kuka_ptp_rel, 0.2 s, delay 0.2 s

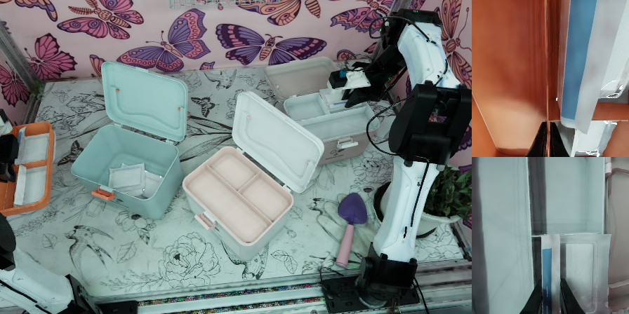R joints -14 130 128 -88 -22 -113, 438 -348 146, 10 38 -92, 98 13 16, 15. L joints 25 95 94 -90 -1 17, 260 429 196, -1 0 -100, 14 -99 0, 2. Camera -128 5 782, 55 -6 -83, -10 -99 0

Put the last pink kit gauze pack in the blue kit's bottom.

R: PTP_REL {A1 -0.04, A2 0.64, A3 0.96, A4 -0.62, A5 -0.02, A6 -0.04}
R: GRIP(0.0)
L: GRIP(0.0)
